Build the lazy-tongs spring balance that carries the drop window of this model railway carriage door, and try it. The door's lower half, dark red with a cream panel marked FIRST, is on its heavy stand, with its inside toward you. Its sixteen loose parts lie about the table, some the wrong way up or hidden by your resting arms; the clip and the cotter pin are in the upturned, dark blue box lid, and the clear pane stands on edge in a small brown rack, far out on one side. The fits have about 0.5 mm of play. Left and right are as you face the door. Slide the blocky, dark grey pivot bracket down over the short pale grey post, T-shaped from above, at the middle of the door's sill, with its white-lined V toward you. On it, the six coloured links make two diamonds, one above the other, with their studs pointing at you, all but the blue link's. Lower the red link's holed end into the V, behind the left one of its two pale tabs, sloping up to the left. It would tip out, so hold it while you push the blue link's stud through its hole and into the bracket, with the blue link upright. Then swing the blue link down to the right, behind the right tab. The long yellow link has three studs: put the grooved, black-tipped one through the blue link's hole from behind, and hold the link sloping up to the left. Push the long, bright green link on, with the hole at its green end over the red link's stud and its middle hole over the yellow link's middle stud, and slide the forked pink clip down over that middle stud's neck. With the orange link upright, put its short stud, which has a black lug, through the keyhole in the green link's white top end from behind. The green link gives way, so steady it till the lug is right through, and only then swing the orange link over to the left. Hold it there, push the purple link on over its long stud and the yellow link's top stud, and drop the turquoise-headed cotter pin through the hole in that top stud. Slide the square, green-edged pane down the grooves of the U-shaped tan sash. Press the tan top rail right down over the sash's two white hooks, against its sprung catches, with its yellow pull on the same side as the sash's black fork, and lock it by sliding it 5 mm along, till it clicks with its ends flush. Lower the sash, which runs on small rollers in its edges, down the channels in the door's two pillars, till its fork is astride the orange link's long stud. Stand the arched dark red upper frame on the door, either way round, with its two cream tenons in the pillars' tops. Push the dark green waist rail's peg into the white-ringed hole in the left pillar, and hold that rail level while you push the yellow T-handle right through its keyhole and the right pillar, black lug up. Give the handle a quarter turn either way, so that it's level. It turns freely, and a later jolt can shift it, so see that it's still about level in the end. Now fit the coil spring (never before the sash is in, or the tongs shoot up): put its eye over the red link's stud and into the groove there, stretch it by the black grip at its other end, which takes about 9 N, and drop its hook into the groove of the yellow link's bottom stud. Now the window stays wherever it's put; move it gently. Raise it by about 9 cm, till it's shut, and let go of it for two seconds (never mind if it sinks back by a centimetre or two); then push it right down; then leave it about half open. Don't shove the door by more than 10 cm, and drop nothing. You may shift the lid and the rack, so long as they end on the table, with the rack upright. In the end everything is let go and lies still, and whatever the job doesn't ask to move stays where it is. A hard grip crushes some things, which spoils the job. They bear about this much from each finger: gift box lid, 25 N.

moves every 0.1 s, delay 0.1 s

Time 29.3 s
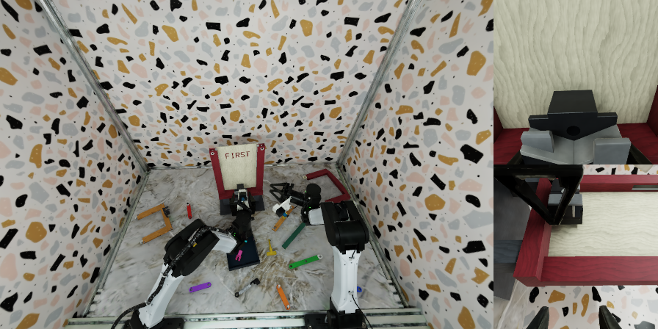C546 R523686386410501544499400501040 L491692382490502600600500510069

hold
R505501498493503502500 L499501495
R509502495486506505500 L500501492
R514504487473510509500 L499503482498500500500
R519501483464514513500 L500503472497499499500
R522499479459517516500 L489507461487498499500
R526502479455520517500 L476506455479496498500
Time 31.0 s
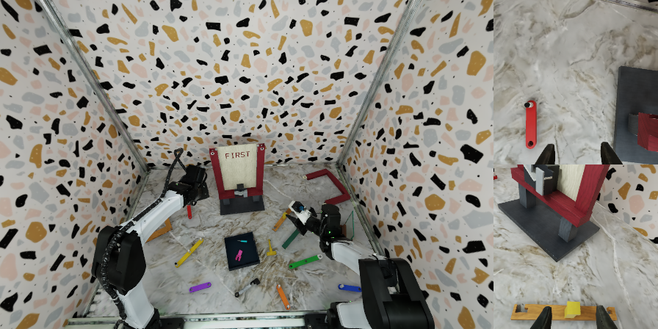C546 R542691357440541569568482571035 L440684381491585552596493528035

R530524460456537517500 L458550478453502494500
R530524458456538517500 L471536482466503495500
R530523457458539516500 L487515480479503497500
R530522456459541515500 L496502483488503498500
R529517456462542513500 L499499482491503500500
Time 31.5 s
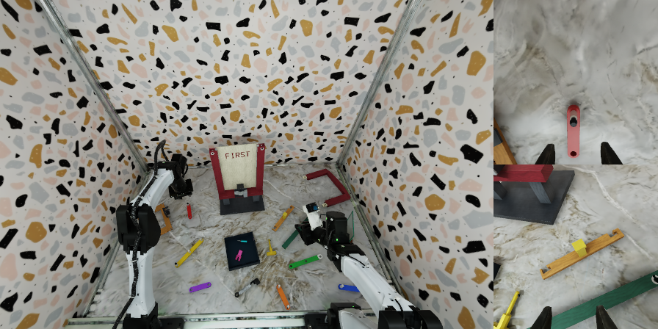C546 R551694343458563565591524534035 L423699384498599514594498533035

R529512458465543511500 L499499485493502501500
R529507459468544509500 L499498488494502501500
R530506459470546508500 L498498490495501501500
R531506457471547506500 L498499490495501501500
R531505456473548504500 L498501491496501501500
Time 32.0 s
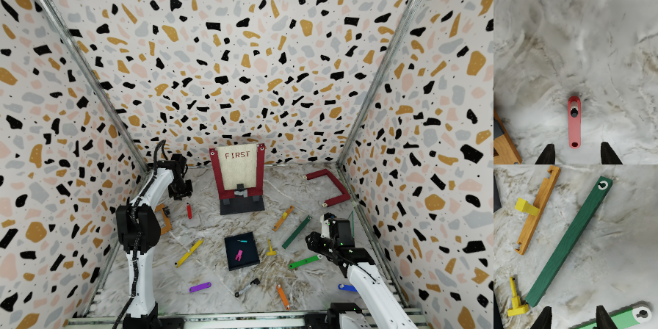C546 R561698328479583552588539474035 L424699383499599511595498532035

R531504455475549501500 L499502493496501501500
R532503455476550499500 L499502496
R532502454479551496500 L499502498
R533501453480551494500
R534501451483551491500
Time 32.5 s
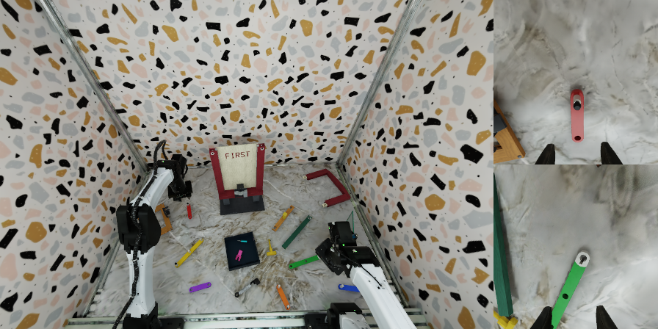C546 R570700314502595532556525421035 L424699381498600507595499531035

R535500451484551488500
R534499452487549485500
R534499454488546484500
R528499460489536485500
R523500466490526487500
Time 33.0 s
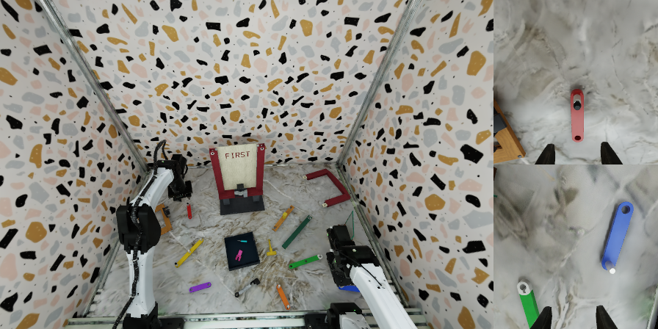C546 R580702300524597510506509401035 L424699381498600507595499531035

R517499474492516490500
R513499479493510493500
R510499483494506494500
R508499485494503495500
R507499485494502496500
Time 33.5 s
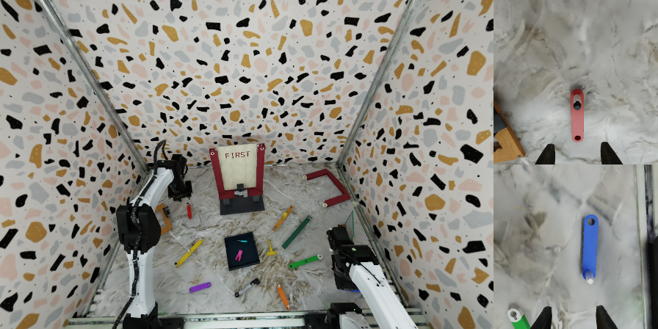C546 R583702297530595503489507401035 L424699381498600507595499531035

R507499486493502496500
R506499488494501497500
R504499492496501498500
R502499495
R501500498
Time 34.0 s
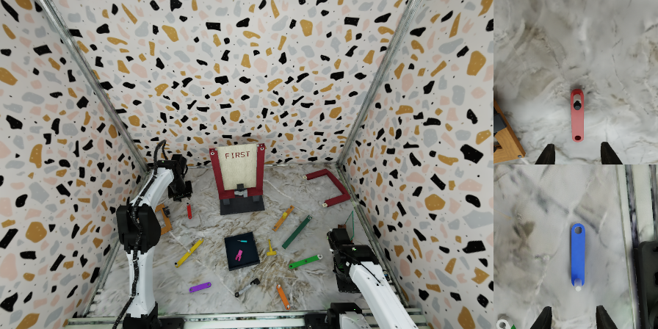C546 R585701293534594498488502401035 L424699381498600507595499531035

hold
hold
hold
hold
R501506503502499500500 L500506502501500500500
R502512505 L500512505502500500500
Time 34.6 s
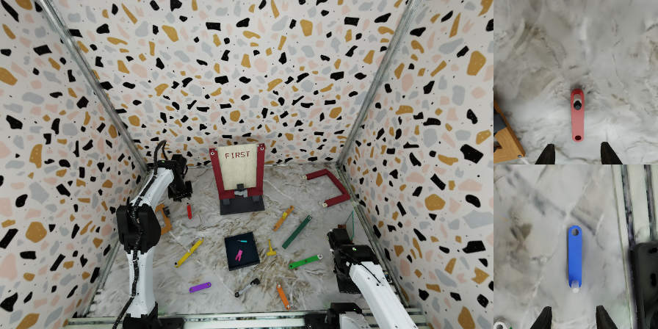C546 R585701293534594497487501401035 L424699380498600507595499531035

R505523507504499500500 L500523507503500500500
R507527510505499500500 L501526510505500500500
R506522511505499500500 L501521511505500500500
R505518513505498500500 L500517512505500500500
R504515514506498499500 L500513513505500500500
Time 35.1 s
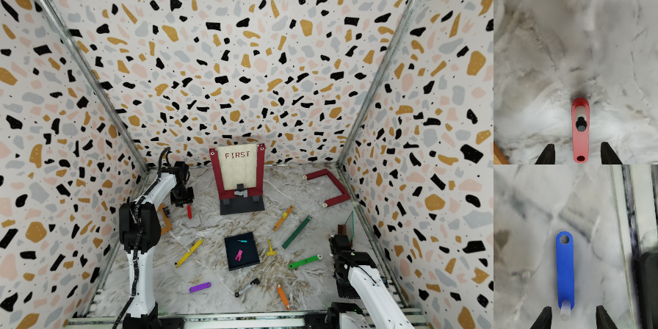C546 R587710291534594495485500401035 L424709379498600504595500531035

R504516511505498499500 L500514509504500500500
R504513510504498499500 L500513507
R504510509503499500500 L500511506
R503508508503499500500 L500508507
R503508507503498500500 L500508506
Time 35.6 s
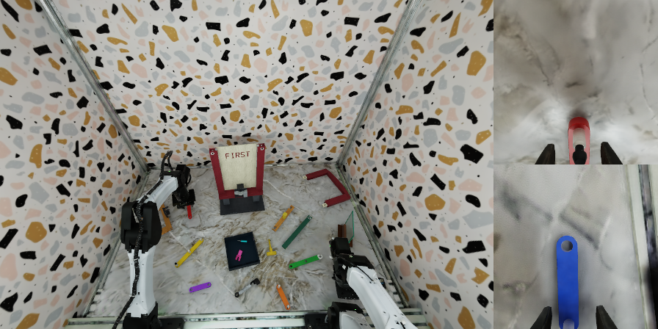C546 R588716291534594495485500401035 L424715380498600506595500531035

R502509506502498500500 L500507506502500500500
R502506506 L500505506
R501505507 L499504506
R501504506 L499504506
R501504506 L499504506
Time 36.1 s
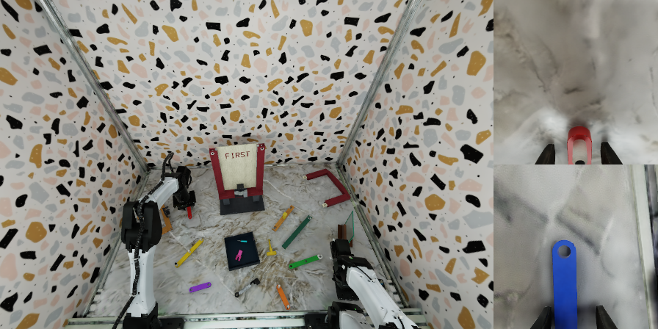C546 R589718291534594495486500401035 L424717380498600505595500531035

R501504505 L500503506
R501504505 L500504506
R501504505 L499504506
R500504505502499500472 L499503506502500500472
R500504505502499500472 L500504506502500500472
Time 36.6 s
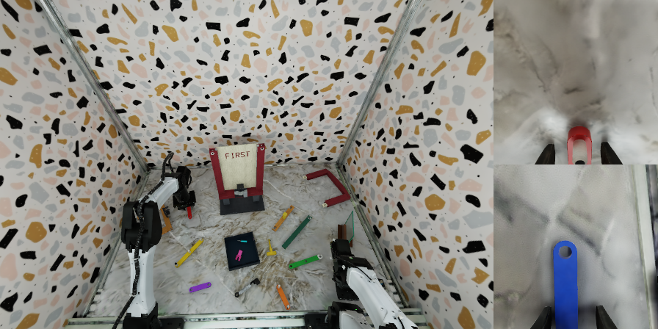C546 R589718291534594496486501401028 L424717380498600506595500531028

R500503502500499500486 L500504506502500500486
R499503502501499500492 L500504505502500500493
R499503502501499500492 L500504505502500500493
R500503503501499500492 L500504505502500500493
R500503502 L500503505
R500503502 L500503505
R500503503 L500504505
R500503503 L500504505
R499503502 L500504505
R500503503 L500503505
R500503503 L500504505
R500503502 L500504505
R499498500500499501490 L500499504
R499494497499499501490 L501494502500500500490
R497482497 L502481501500498500490
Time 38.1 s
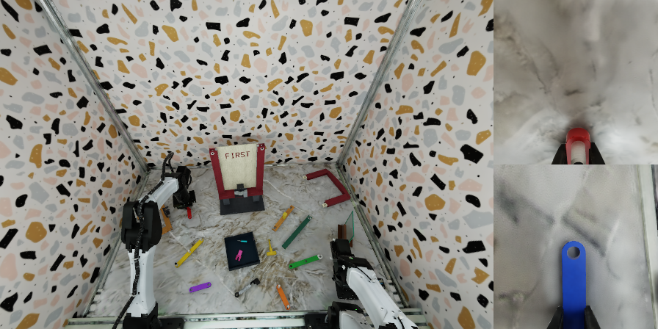C546 R589718291534594496486501401016 L424717380498600506595500531016

R496470498498499501490 L503468500500497500490
R488461512501496500490 L506461498501486499490
R480459522503494500490 L508460495502476499490
R464468532502488500490 L513469487501463499490
R453477538500485501490 L518473482502454499490
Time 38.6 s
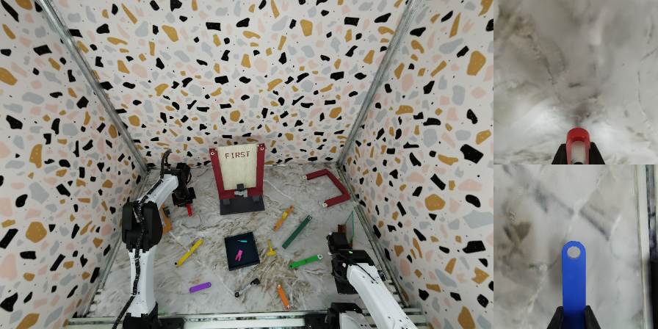C546 R585708296534594500494502400016 L425713380498600505590500543015

R445485544500481501490 L520474480503448499490
R442489547501481501490 L519477478503444500490
R439491550503480502490 L517479481504443500490
R436492554504479503490 L516481481504443500490
R435496556504478503490 L516482482504445501490
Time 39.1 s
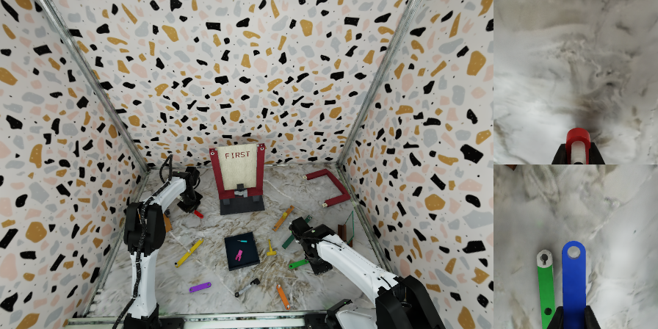C546 R564704312535593507525498403016 L432713372496600499552503586015

R434498556503477503490 L517482484505447501490
R434499555503475503490 L514488489505458501490
R434500555503474503490 L511494492505467500490
R434502554503473503490 L505499497505479500490
R434504554502472502490 L502502499505487500490
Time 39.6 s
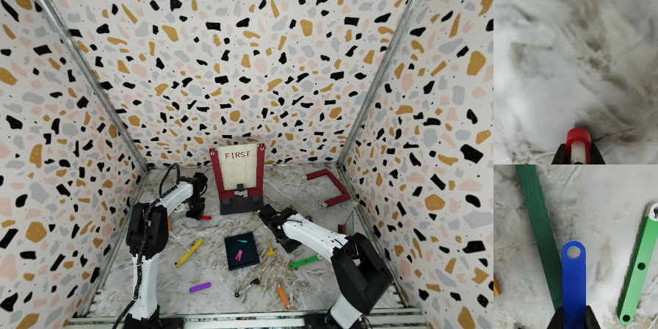C546 R539706332530594517553499415016 L438716366495600496504504600016

R435507553502473502490 L502499501504493500490
R436509551503474502490 L501501501503496500490
R447514541503480502490 L501500501502497501490
R457518532503484502490
R472519520502490502490
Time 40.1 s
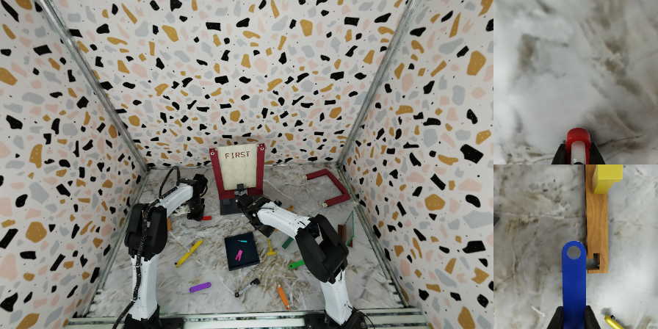C546 R518712350523594526575500433016 L438717366495600498496502600016

R481519513502493502490
R486512509503496503490
R487508507503497503490
R490506504502497502490
R491505503501498502490
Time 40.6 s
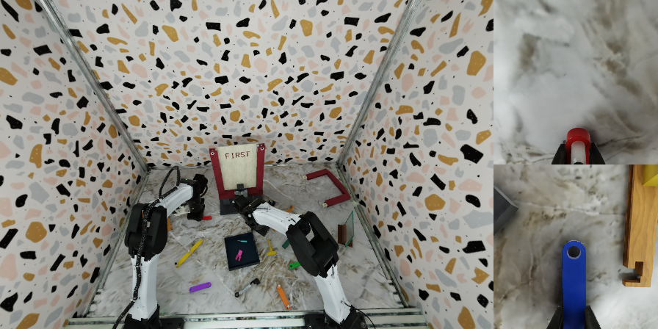C546 R514717353521594528578501438016 L438717366495600498496502600016

R492504502
R492504501
R492504501
R492504501
R493503501
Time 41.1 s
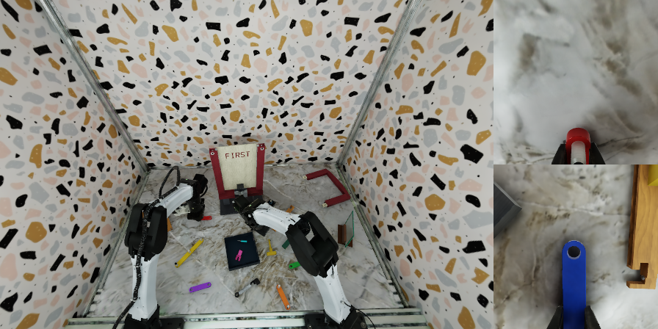C546 R514718353521594528578501438016 L438717366495600498496502600016

R494501501
R495500501
R496500501
R496500501
R497500501
R497500501
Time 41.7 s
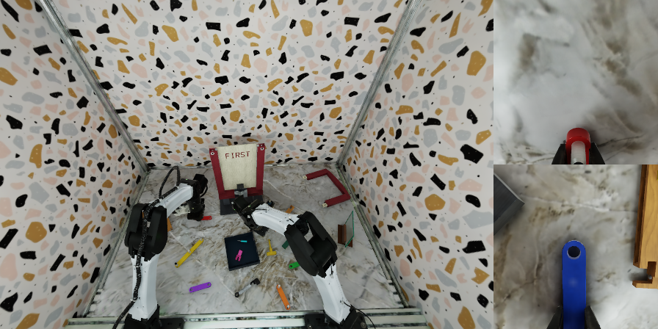C546 R513718353521594529579501439016 L438717366495600498496502600016

R498500501
hold
hold
hold
hold
R500500500500500500514 L500500500501499501514
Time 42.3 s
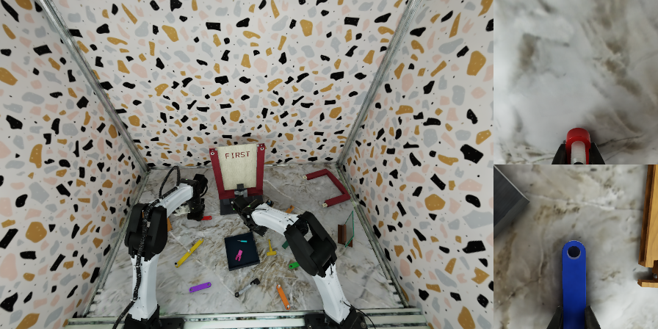C546 R512718353520594529579502439016 L438717366495600498496502600016

R500500500500500500514 L500500500501499501514
R501500499500500499511 L500500500501499501511
R500500500500500500500 L500500500500500500500
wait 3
R501495498 L501494498
R501490496499500499500 L502488496498500500500
R501477493 L502473496498501500500
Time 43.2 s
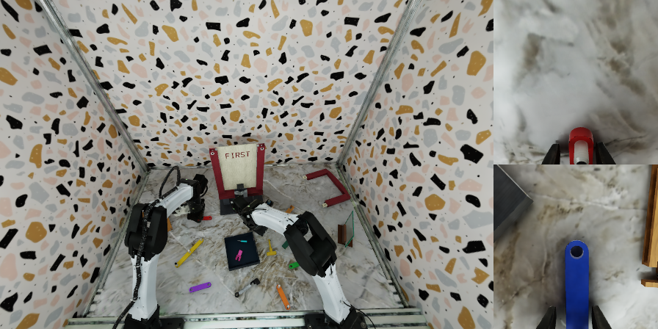C546 R512718354519594529579503439028 L438717365495600497496502600028

R500463490498500499500 L503457497
R504452487498497500500 L506449492500508500500
R509443484498495501500 L508447485501515500500
R526444477496488502500 L515456473503529500500
R540449472493482503500 L520461468506539499500
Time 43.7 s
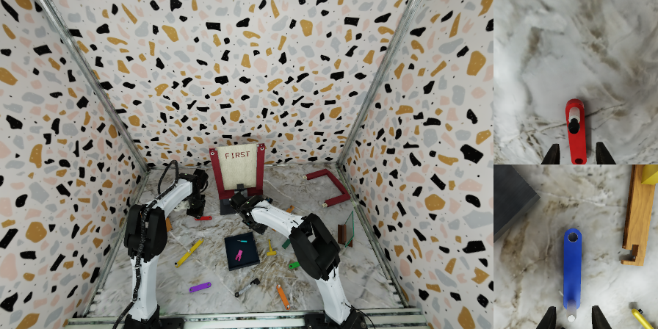C546 R511708351518595527582501443028 L440708365495600499504501600028

R557460465490477502500 L524471463507546499500
R569469462487474501500 L528479467509550499500
R570473460486472501500 L533483473510551499507
R567474457485470502500 L537484477511552499507
R565474456485469503500 L542483484512552499500
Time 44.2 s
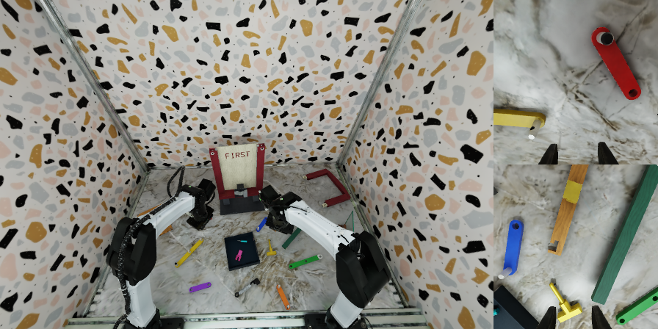C546 R534694340509598519593498464028 L451704349497600504557498582033

R565475454485469503500 L544483487512552499500
R562477455486471503500 L548482492513552499500
R559479456487473503500 L551482494513551500500
R545483463489478503500 L555482498514551500500
R533487470492484503500 L558482501514551501500
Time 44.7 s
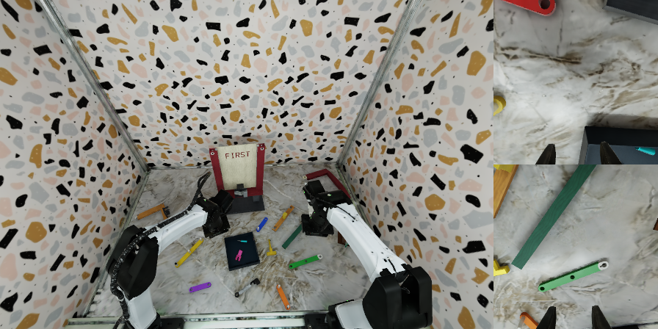C546 R561684329503600506599498490028 L470704342503599513595493530034

R515491479495489503500 L563482508515551501500
R505492486498493503500 L568484514515551501500
R500493490500496502500 L570486518515549502500
R499493492 L570486519515546502500
R500492493 L559485518513536500500
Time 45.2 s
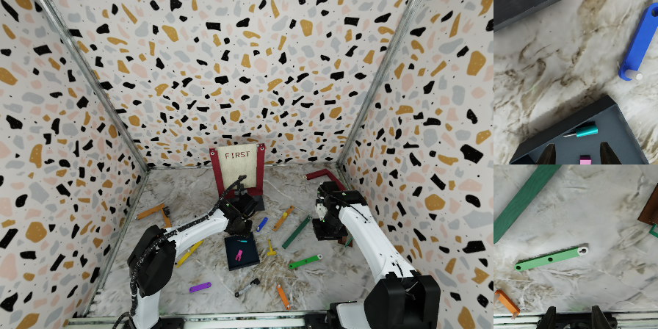C546 R567683324501600499600499501028 L495703342513597521594495467034

R500493493 L547484515511527499500
R500494494 L526485510508516499500
R500497496 L515486507505509499500
L507487503504505498500
L507487503503503498500
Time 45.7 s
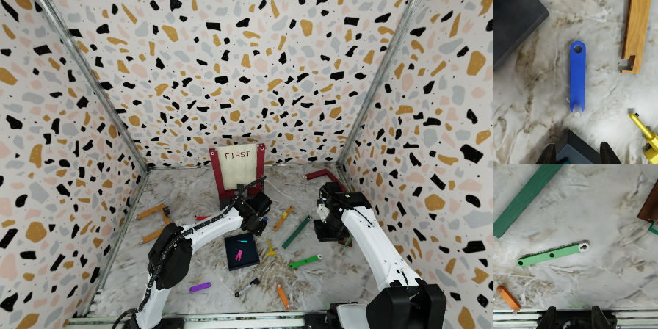C546 R567681323500600501600500502028 L508702346518595524582499443034

L506487502503502498500
L506487502503501498500
L506487502502501498500
L504489502
L501492501
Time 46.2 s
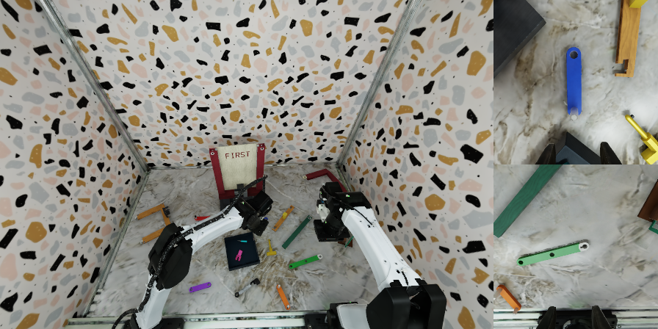C546 R567681323500600501600500501028 L509700347520595526581499441034

L499497499
L498498499
L499498499
L499497500
L499497500
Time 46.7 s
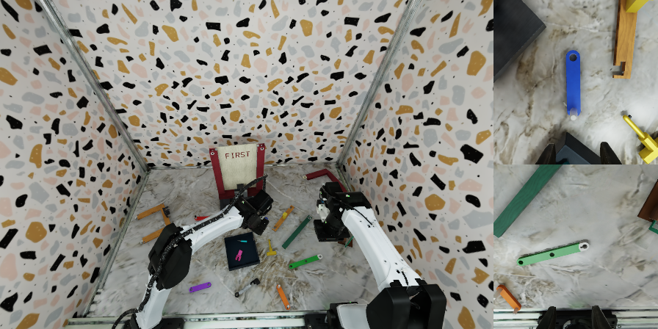C546 R567681323500600501600500501028 L510700347520595526581499441034

L500497500
L500497501
L500497501
L500497501
L500497501
L500497501
L500497501
L500497501
L500498501
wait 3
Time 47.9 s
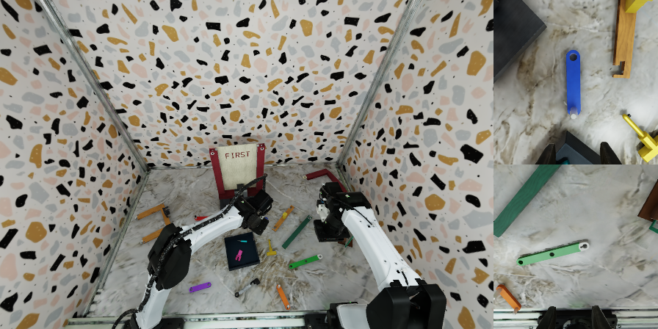C546 R567681323500600500600500501028 L509699346520595526581499441034

hold
L501505503501500499500
L501510506
L502522509
L503532510
L501534508
L499540507
L498544505498499502500
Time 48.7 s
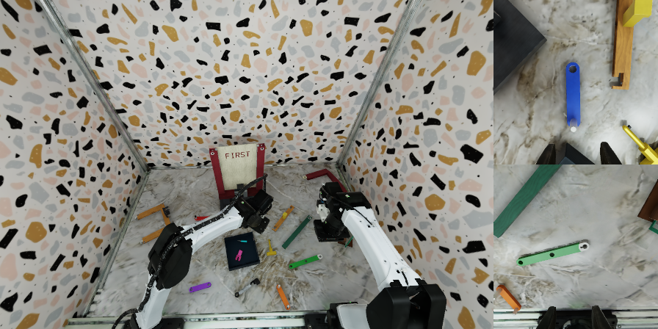C546 R567681323500600501600500501028 L511700349523593529580499441034

L498545503497500503500
L498542503497500503500
L498538503497500503500
L497535502497499503500
L496536501497499503500
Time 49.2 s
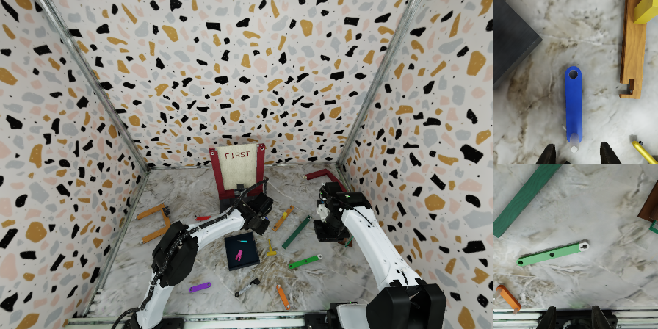C546 R567681323500600501600500501028 L512706350523593529580499441034

L495537500496499503500
L494537499496499503500
L495536500496500503500
L495532499496500503500
L495530499496500503500
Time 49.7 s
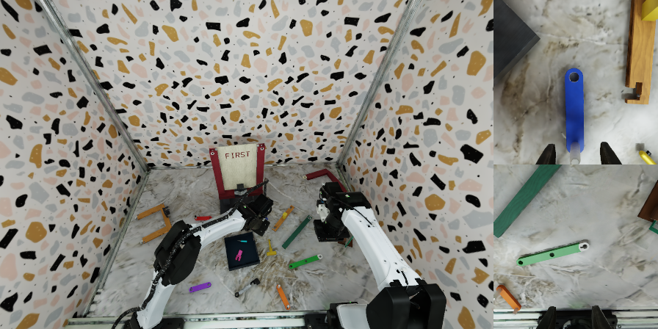C546 R567681323500600501600500501028 L512710351523593529581499441034

L495528498496500503500
L495527498496500503500
L495527498496500503472
L495524498497500503472
L496516498498500502487
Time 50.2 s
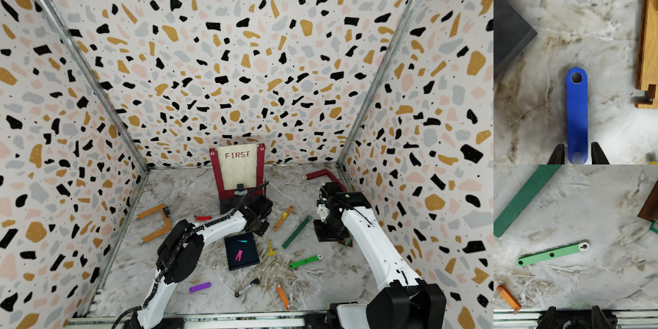C546 R567681323500600501600500501029 L512714351522593528581499441014

L497510498
L497510497
L496510496
L496510496498500502500
L496510496498500502500
L496510496498500502500
L496510496498500502500
L496510496498500502500
L496510496497499502500
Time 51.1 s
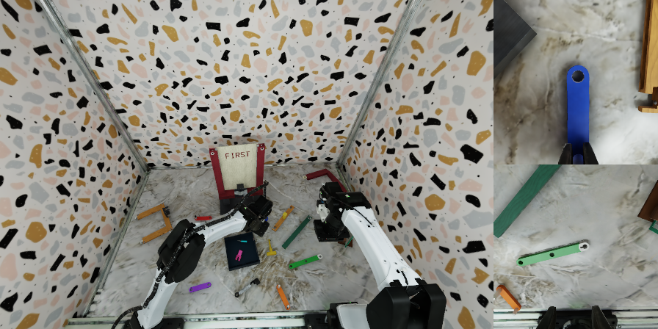C546 R567681323500600501600500501029 L512714352522593529581499441008

L495510496497499502500
L496510495497499502500
L496510496497499502527
L495510496497499502527
L494510496498499503516
L495506496498499503500
L500500500500500500500
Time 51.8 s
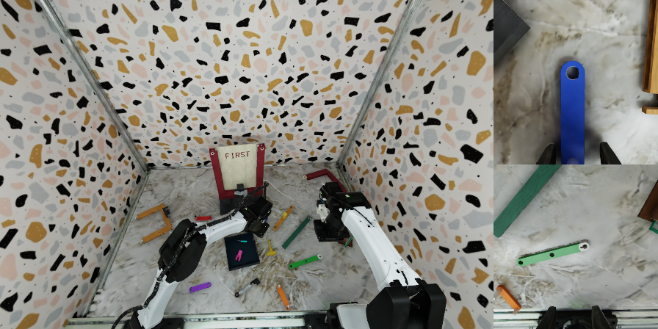C546 R567681323500600501600500501029 L512716351522594527580498440034

hold
L500499499
L500498499
L500497499
L499496499
L500496498
L500496498
L497490497500500501500
L494484496499501502500
L494483496
L493481496499502502500
L494484498
L496487499
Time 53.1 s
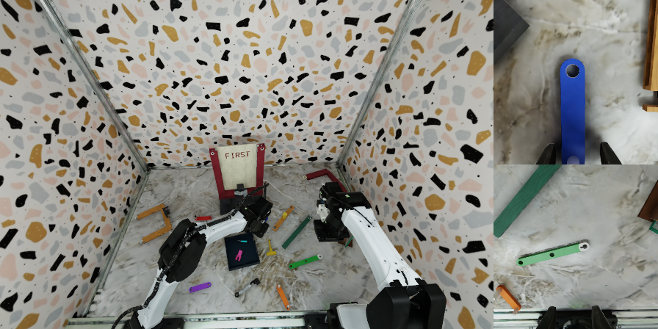C546 R567681323500600501600500501029 L512716351522594527580499440034

L496490500
L497493501
L496494500
L496496500
L497499501
L497499501
L497499501
L496499501
L497499501
L497499501499500501472
L497499501499500501472
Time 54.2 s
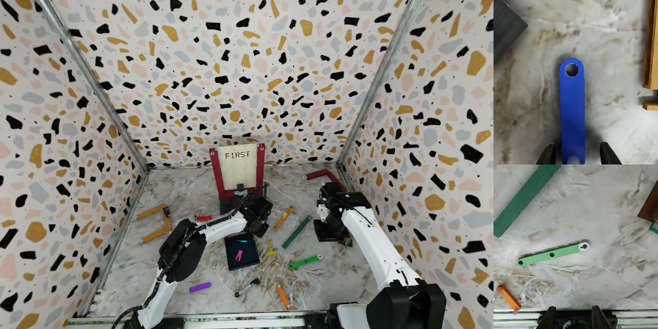C546 R567681323500600501600500501029 L511716351521594527579499439028

L499498498499500501487
L501499496499501501492
L501499497499501501492
L501498497499501501492
L500499497
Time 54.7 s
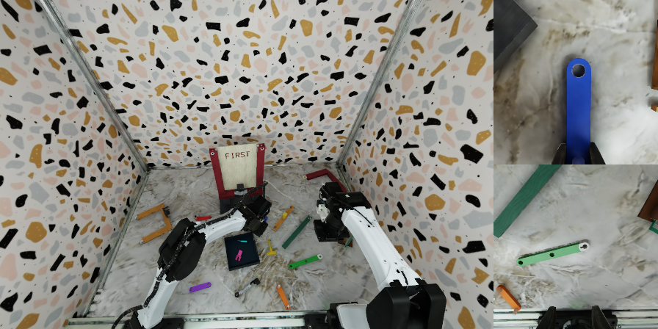C546 R567681323500600501600500501029 L510716352521594527580499440016

L500499498
hold
hold
L499494499
L499490498
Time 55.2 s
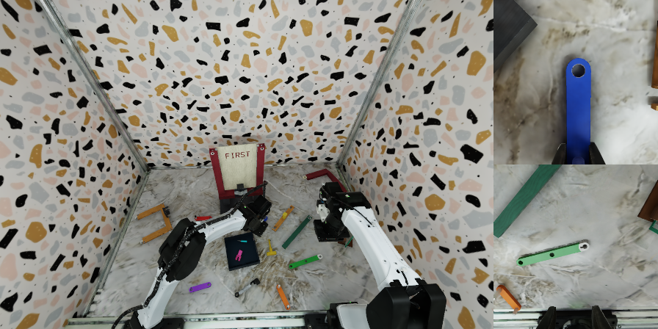C546 R567681323500600501600500501029 L510716352521594526580499439016

R500500501 L499476498500499499490
R499500502 L500462499500498498490
R489502515506504506500 L504448499501492487490
R479504527512508512500 L510435500503486476490
R463504545520514523500 L512427498504479462490
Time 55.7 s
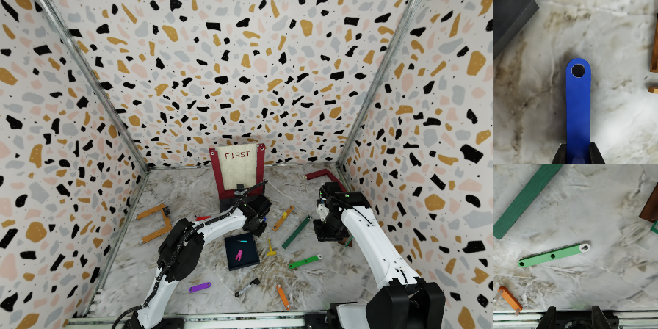C546 R566682324498600502600502499029 L508713349519596522581498441016

R450504557525517531500 L514424498505475452490
R438495564527517539500 L512427499503473446490
R431486567529516544500 L512429501502474442490
R428472564527512549506 L512426503500477439490
R427462558526508552506 L512420502500480438490
